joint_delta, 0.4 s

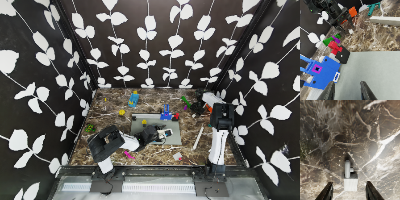R joints -1 130 102 -62 0 47, 432 -317 26, 0 0 -100, -76 -65 0, 45. L joints -55 98 31 46 -1 36, 251 -50 107, 56 -76 -34, -77 -32 -55, 37. Camera -124 59 883, 63 0 -77, 1 -100 1

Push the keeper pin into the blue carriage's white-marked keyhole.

R500506484521501497499 L500500500500500500499
